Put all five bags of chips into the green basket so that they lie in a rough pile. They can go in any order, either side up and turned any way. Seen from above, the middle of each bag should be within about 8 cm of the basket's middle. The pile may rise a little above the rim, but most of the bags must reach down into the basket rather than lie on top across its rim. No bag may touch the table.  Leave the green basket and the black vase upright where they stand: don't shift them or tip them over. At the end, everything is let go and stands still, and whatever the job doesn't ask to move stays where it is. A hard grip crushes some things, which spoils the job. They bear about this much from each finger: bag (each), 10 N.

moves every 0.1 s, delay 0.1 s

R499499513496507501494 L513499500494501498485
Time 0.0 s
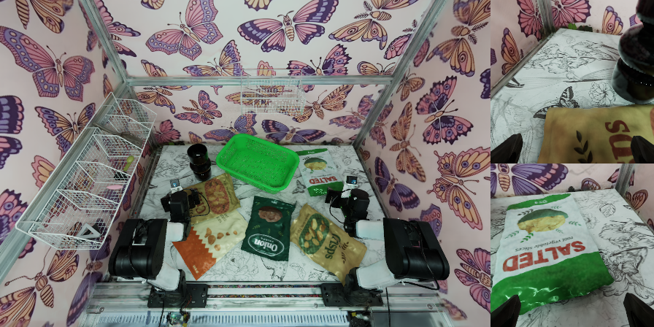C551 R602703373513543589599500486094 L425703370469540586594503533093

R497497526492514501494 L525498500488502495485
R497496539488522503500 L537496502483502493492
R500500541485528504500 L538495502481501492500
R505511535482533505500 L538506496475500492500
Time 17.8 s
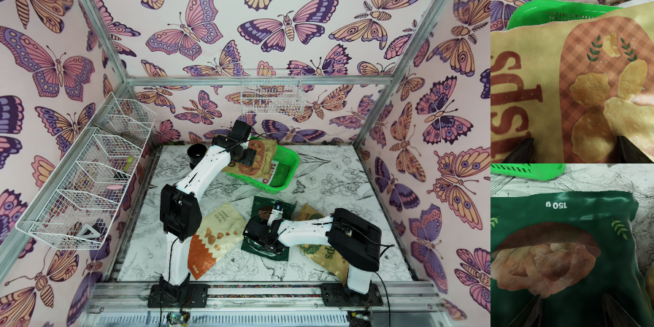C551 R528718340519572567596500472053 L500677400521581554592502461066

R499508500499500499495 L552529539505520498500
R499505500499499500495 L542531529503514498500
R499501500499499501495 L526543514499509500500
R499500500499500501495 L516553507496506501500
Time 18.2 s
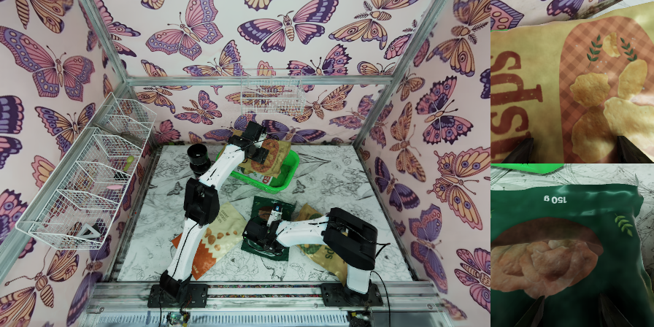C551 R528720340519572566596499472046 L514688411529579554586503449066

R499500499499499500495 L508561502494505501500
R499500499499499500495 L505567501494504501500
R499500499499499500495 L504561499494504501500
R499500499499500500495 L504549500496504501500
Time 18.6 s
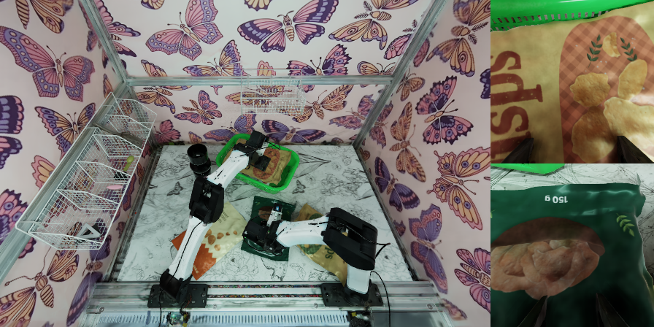C551 R528720340519572566596500472043 L515706411527584548585502448066

R499500499499500500508 L505528501498503499514
L504514501500503498506
L503509499500503498500
L502510497499503499500
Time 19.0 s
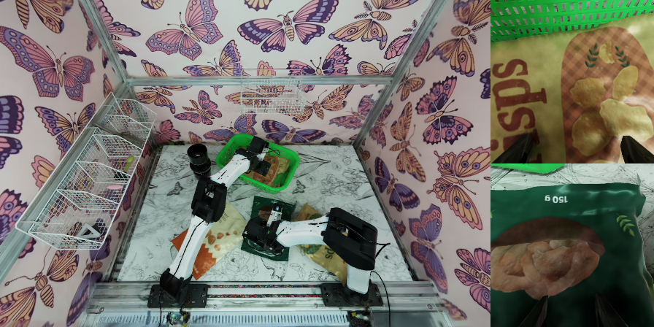C551 R528720340519572566596500473042 L515711412527583548585502448073

L502508497498503499500
L502506497498503499500
L501506497498503499500
L500505498
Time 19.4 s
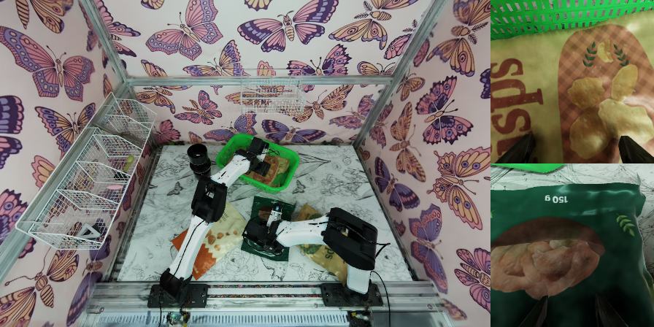C551 R528720339519573566596500473042 L516712411529584547584501446073

L500505498
L500505497
L500505497
L499505498
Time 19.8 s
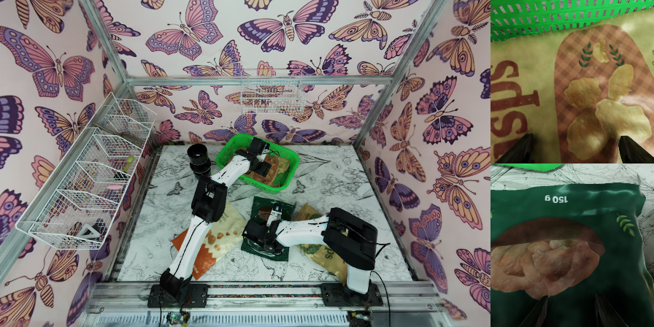C551 R527720339519573566596499473042 L517712411530583547583501445073

L499504497
L499504498
L499504498
L498504498
L499504498
L499504498
L499504498
L498503498
L498503498
L499503498
L499503498
L499503498
L499503498
L498503498
L499503498
L499502499
L499502499
L499502499
hold
hold
L499502500
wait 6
R500486499 L498487498
R499473498 L497474496
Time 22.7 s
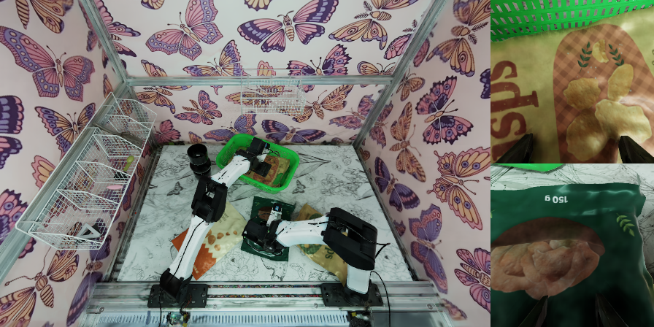C551 R527720339519573566596499473042 L517712411530584546583500445072

R497456494 L491456486
R497441489 L487440480
R498436487 L481421471505508498495
R503440486 L476404467508515496495
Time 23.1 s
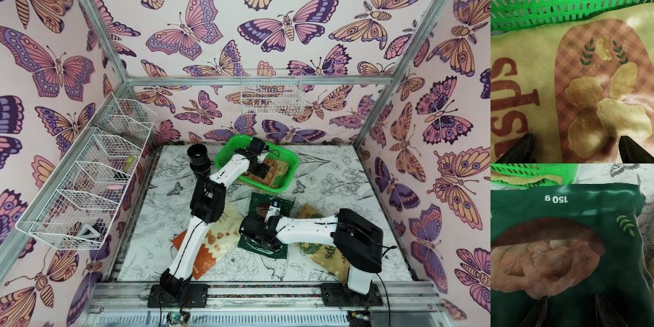C551 R523706339517573566596503473042 L512710402525590536583499444070

R510462489499500497500 L470401470512522492495
R513480491499500496500 L465407470514527490495
R513492493499500496500 L458431464514531490495
R509494495 L456450459513534491495
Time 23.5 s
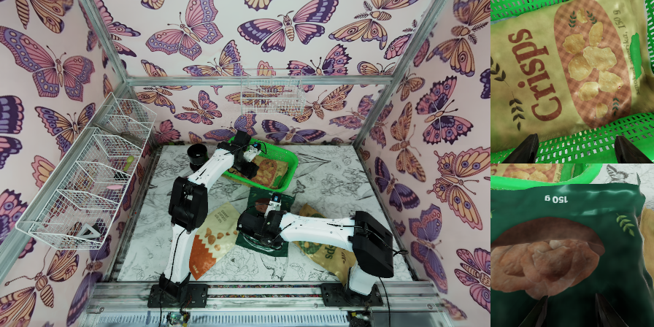C551 R524698337518573566596500473042 L497692389536589529570495429063

R506494496 L458466453514537491495
R505493496 L462472451515538490495
R504494497 L469479447516539489495
R503495498 L475484445517540489495
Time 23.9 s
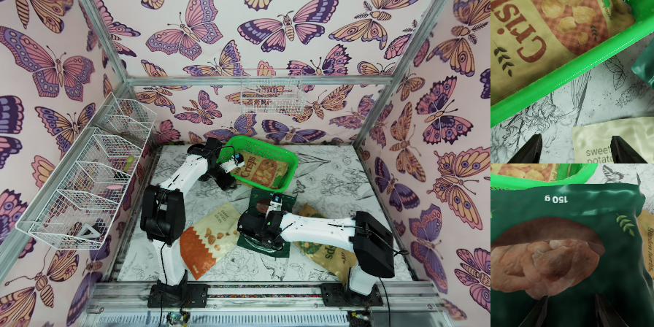C551 R525697336519573566596500473042 L479694370548587513546488412057

R502498499 L481493443517540489500
R502501499 L484500441517540489500
R501502499 L487506442517539489500
R501502500 L489510443516539489500
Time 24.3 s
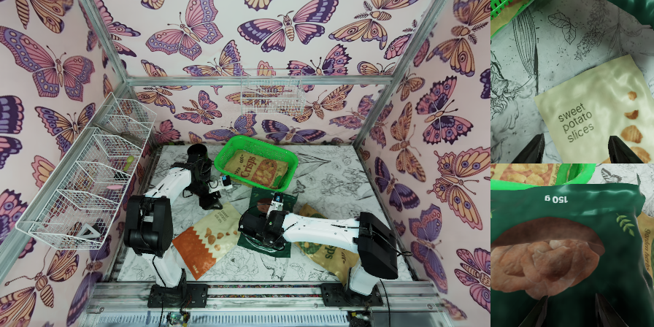C551 R525696336519573566596500473042 L469701348556582494513485402054

L492508451516535490500
L493507458516531491500
L494501471516523492500
L494496481516516493500
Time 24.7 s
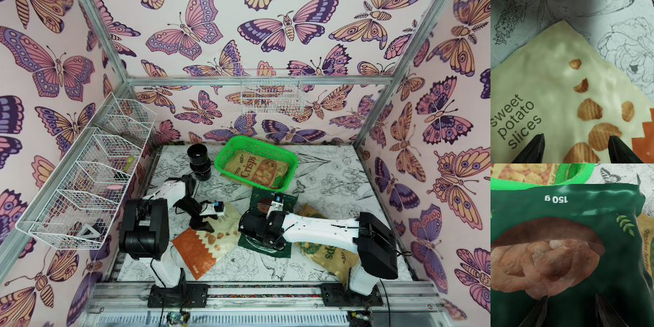C551 R525696336519573566596500473042 L466709332558579479485485402054

L498492495515510494500
L501490502514506496500
L503489507512504497500
L504489508511502497500
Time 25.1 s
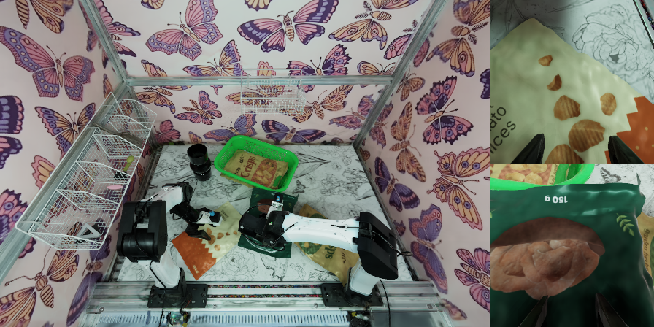C551 R525696336519573566596500473042 L464711326559577476475489404054

L504488510511501497500
L503488510511501497500
L503488510511501497500
L503488510511501497500
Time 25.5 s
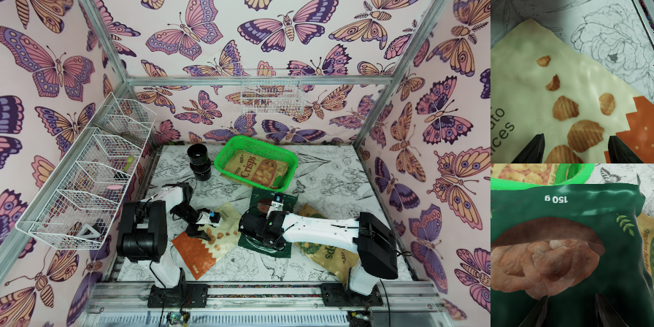C551 R525696336519573566596500473042 L464711326559577477474491404054

L504489509509500498500
L503493507506500498500
L502497504503500499500
L500500502
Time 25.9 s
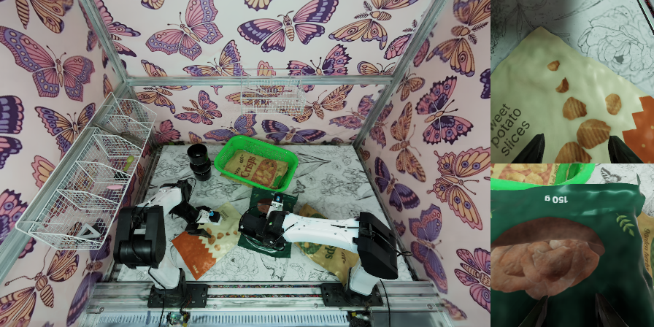C551 R525696336519573566596500473042 L465708328560578482474498404054

hold
hold
hold
hold
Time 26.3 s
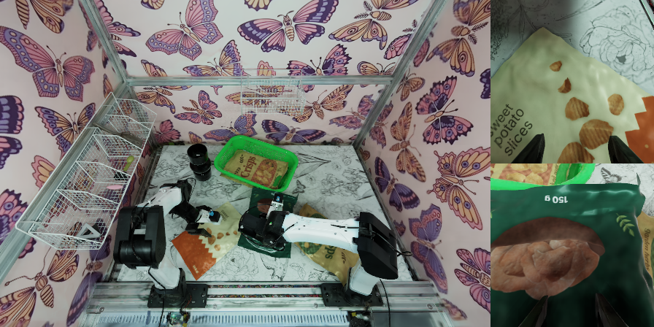C551 R525696336519573566596500473042 L465708329561578483474499404054

R492488499500494500500 L499510500500502500500
R484475499500488499500 L497519500500505500500
R476463507501481500500 L496525500499505500500
R470454515501477501500 L496527501499503501500
R472460530501473501500 L495524501
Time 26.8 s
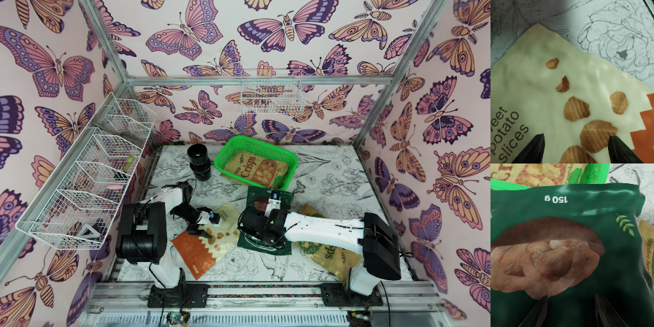C551 R521689337511572569599498486042 L465713328561577480470499405054

R473468542500470501500 L495522502
R477480557500465500500 L495520502
R474485566501460501500 L496518501
R472489570503455503500 L496514500
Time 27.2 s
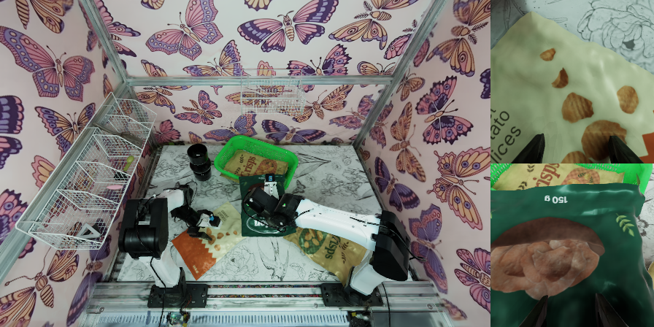C551 R520683354496573569599496509042 L464718329561577481470501405054

R469492571505452504500 L496512500
R465496571506449504500 L496510499
R462497572507448504500 L496509499497500501500
R462492572509447506500 L497507498497500501495
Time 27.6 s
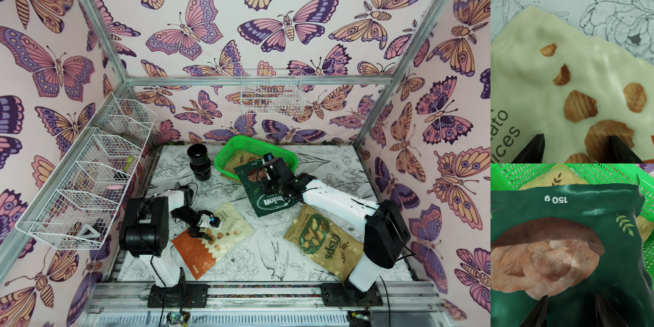C551 R520685378473573562590496544042 L464719329561577482469502405054

R464487571510448507500 L497507498497500502495
R466487567511449507500 L497505498497500502495
R469491563510450506500 L497505498498500502495
R474501548506460505500 L497505498498500502495
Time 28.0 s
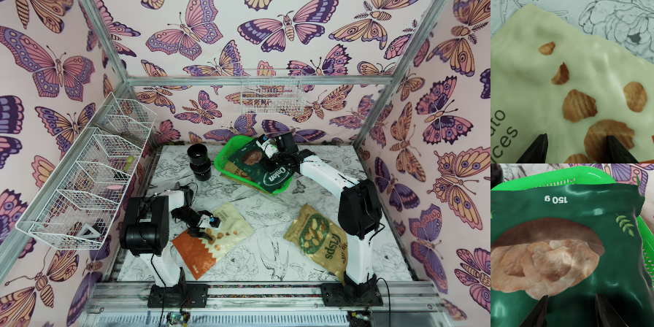C551 R516682407448567553566492575042 L464720329561577481469501405047

R479509535502470504500 L497504499498500502495
R484525514496479502500 L497503500499500501495
R486534505493485501500 L498502500499500501495
R489549494490489500500 L498501500500500501495
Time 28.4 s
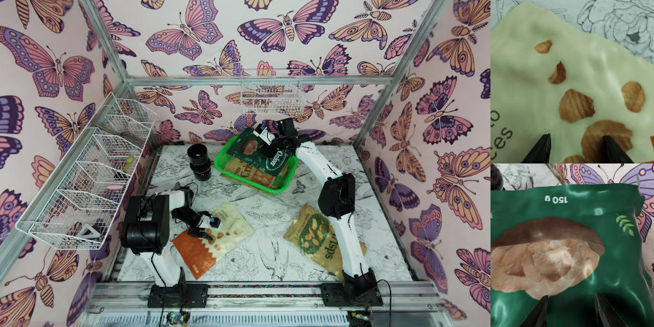C551 R514685420439565546552489585042 L464720329561577480469500405043

R491558492490491500500 L498501500500500501495
R491553491491493501500 L498501500500500501508
R490546494493494502500 L498501500
R489528497496494504514 L498501500
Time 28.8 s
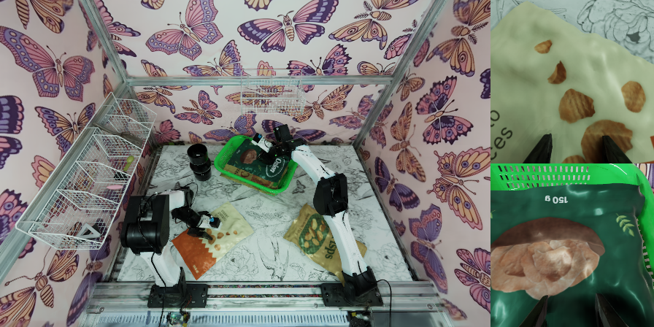C551 R514702418441573536549496587042 L464720329561577480469500405041

R489514499499494505506 L498501500
R489506499500495505500 L498501500
R488503499500495506500
R489503499500495506500
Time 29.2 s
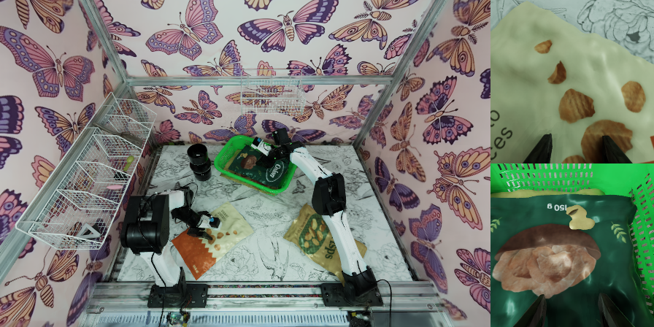C551 R514705418442573535548497587049 L464720329561577480470500405041

R490503500500495506500
R490503499500495505500
R492503499500496503500
R495499499500498502500
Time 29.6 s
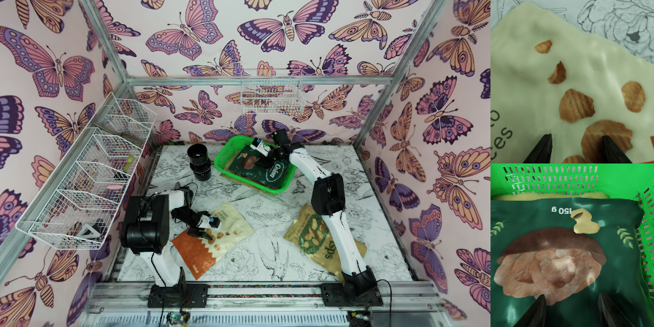C551 R512707418439572533546499589049 L464720329561577480470500405041

R498494501
R499493501
R500494501
R500497501
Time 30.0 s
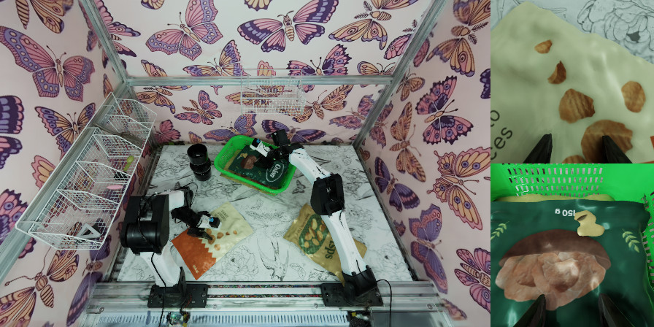C551 R511707418437571532544499590049 L464720329561577480470500405041

R501498500
R501498500
hold
hold
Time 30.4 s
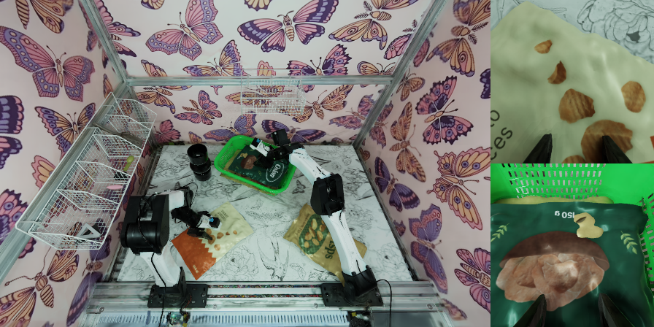C551 R511706418437570532544499590049 L464720329561577480470500405041

R501494500 L501491500
R501488500 L502481500
R503476499 L506471500
R506471497 L512463499
R517471488497500499500 L518454498499499497500
R528473481495500498500 L522450496498499496500
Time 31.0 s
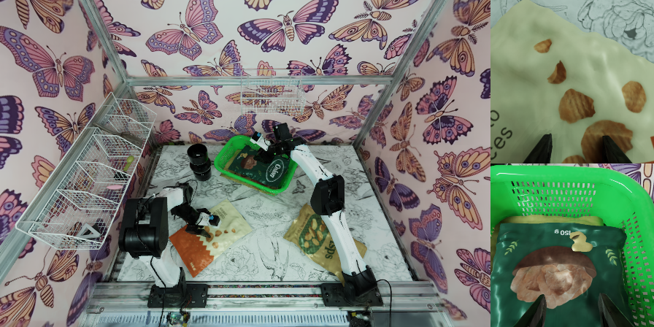C551 R511695419435568536544496589049 L463716330556580481468500405041

R541471468494506497500 L519460495497498495500
R549452463498512498500 L515472493497498494500
R548446453502520499508 L511483492496497494500
R542446453506527500508 L511485494498498494500
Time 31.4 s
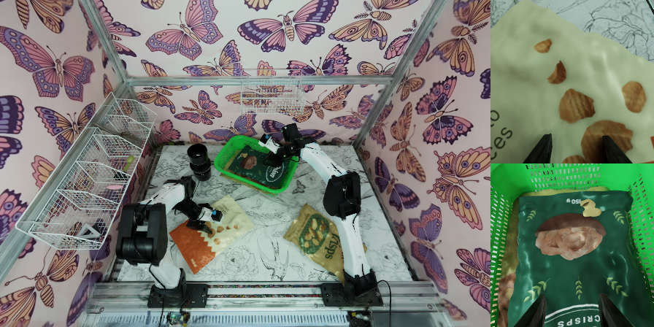C551 R523691407441574531549503587050 L465708331555581480468499405041

R539466447505532500500 L511486496499498494500
R537483446503535499500 L511486497499498494500
R535497443502537499500 L511487498500499494500
R536501443502538499500 L510489499500499494500
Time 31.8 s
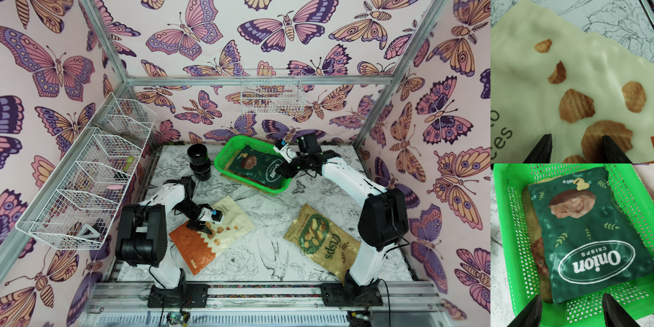C551 R536682381455576547573501568056 L466706329556580479469497405041

R541504444502540499500 L508492500500499495500
R544507445503541499500 L505495501501499496500
R546514446502541500500 L503497502
R549521445501542500500 L501499502
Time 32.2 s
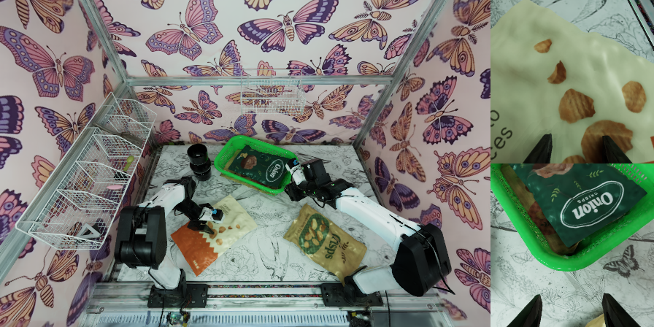C551 R546685359473577558591500542056 L468704329560578480470499405041

R551528446500542499500
R553533445500542499500
R555537445499542498500
R558539445499543498500 L499501501
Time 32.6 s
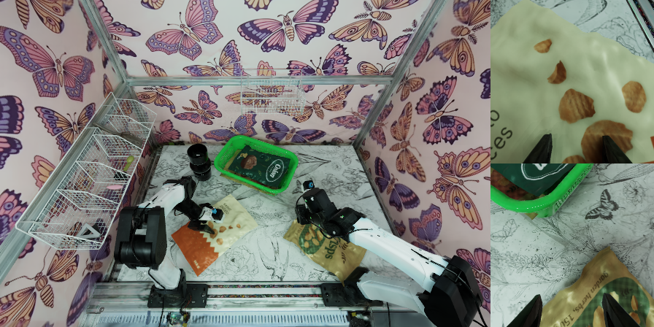C551 R557695339492578562600502510056 L468704329560577480470499405041

R554535451500540497500
R552531455500536497500
R544522465502529496500
R538514472503522496500
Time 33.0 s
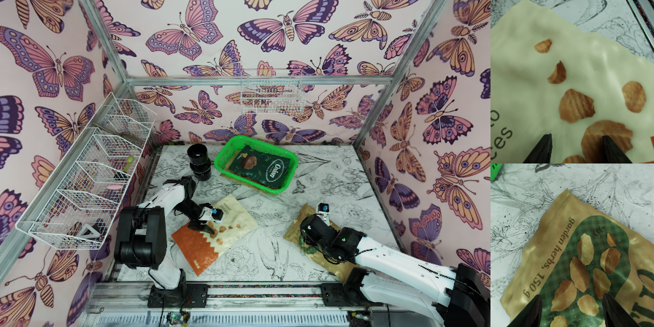C551 R566705325508581558599502483056 L468704329560577480470499405041

R530507484504516496500
R525504493504511495500
R521503498504508494500
R519503499503505493500
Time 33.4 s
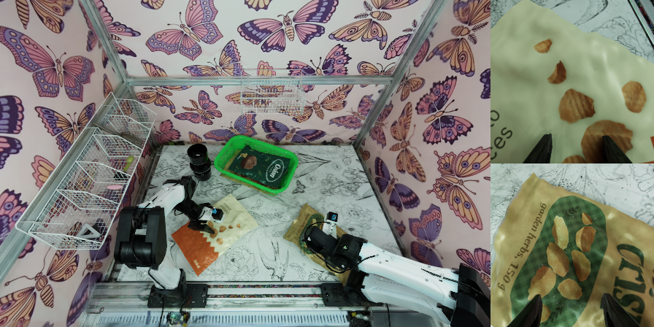C551 R570708320514581557595505470056 L468704329560577481470500405041

R518502499503504493500
R516501500503503493500
R516501500503503493500
R516501500503503493500
R515500500503503493500
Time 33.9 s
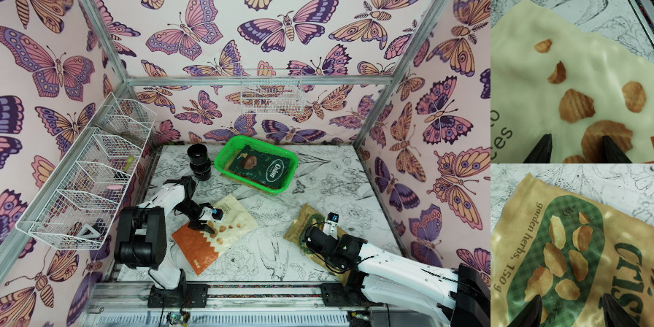C551 R571708320515581557595504469056 L468704329560577481470500405041

R513499500503502494500
R509499500502502496500
R506499500
R503500500
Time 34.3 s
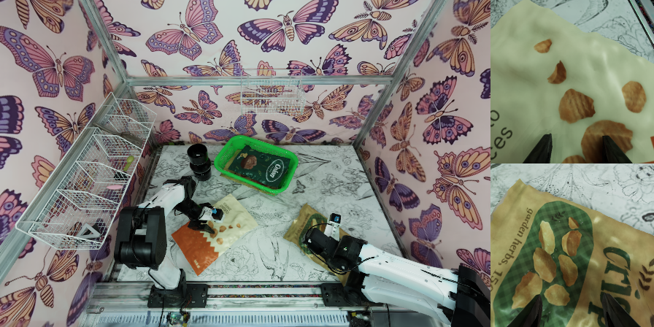C551 R574708320520578559595500467056 L468704329560577481470500405041

hold
hold
hold
R499511499499501501500 L509490503499493501500
R499521498499504501500 L518478506499485500500
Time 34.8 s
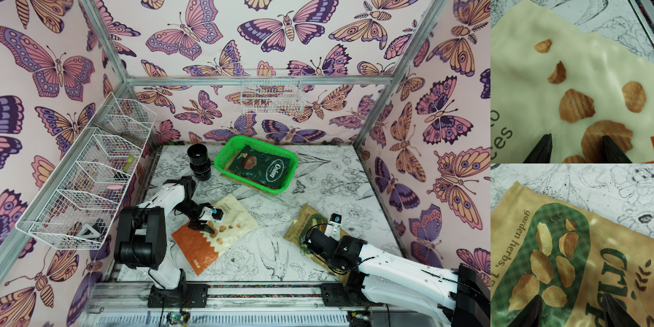C551 R575708320521578559594499467056 L468704329560578481471500404041

R499525498499503501500 L527468514500475500500
R496522501501503502500 L532464521499467499500
R493516503503501504500 L533469531497462497500
R491513504503500505500 L532474539496459497500
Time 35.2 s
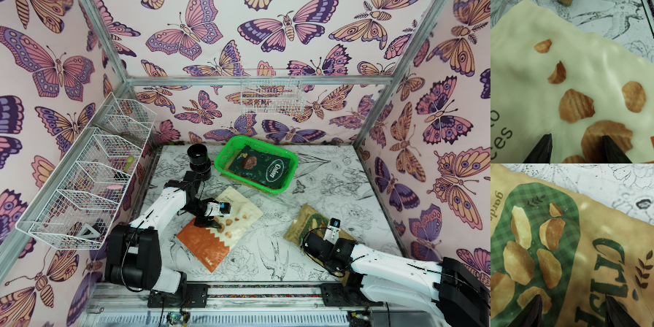C551 R577717318526579555593495464056 L477693332562579498493503400041

R492511505503500505500 L528481550497457497500
R492510504502500504500 L526482559499456498500
R494508502501500503500 L523482567502456497500
R494506502 L521482573504456497500
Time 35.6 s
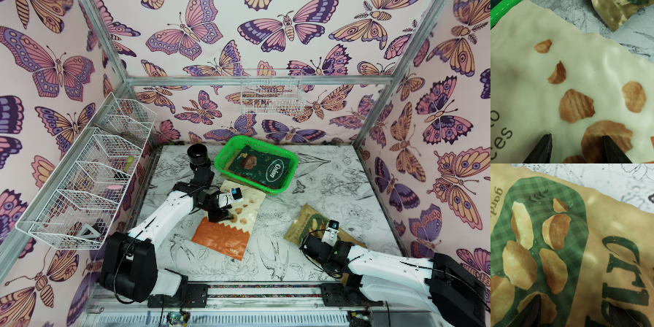C551 R576720319525578557593497463056 L486689342558580516529498404041

R494503502501499503500 L519489575505456497500
R495502501 L517492575505456497500
R495501501500499502495 L517491575507456496500
R495500501500499502495 L516489577508456496500
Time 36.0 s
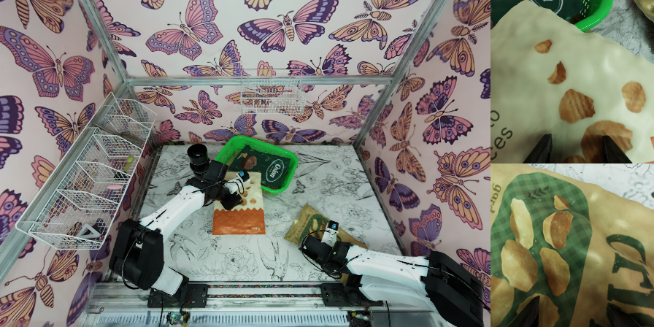C551 R576721319524578557593498463054 L492690359547581536563498422041

R495500501500499502495 L516487577509456495500
R496500501500499502495 L515487576509456495500
R496501500500499502495 L514488573509456495500
R497501500500499501495 L512489570509456495500
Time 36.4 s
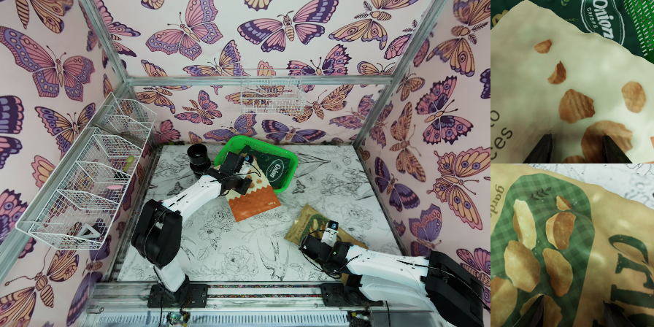C551 R576721319524578558593499463047 L498690378530580553587500451041

R497501500499499501495 L511491568509456495500
R498501500499500501495 L509494565507456495500
R498501499499500501495 L508497562506459496500
R499501499499500501508 L507500559505461496500
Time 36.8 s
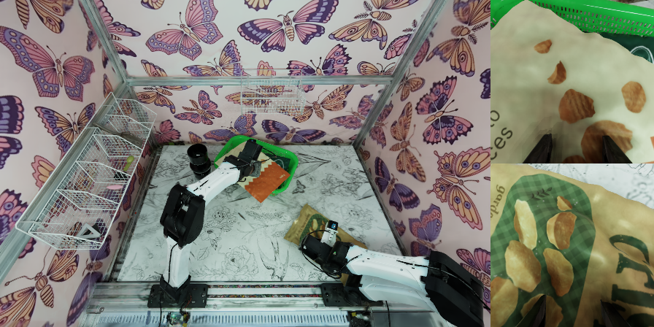C551 R575721319523578558593499463045 L505687398511575565599497486041

R499501500 L504508549502472499500
R499501499 L501517540500481501500
L496533523495488505500
L495544514493492507500
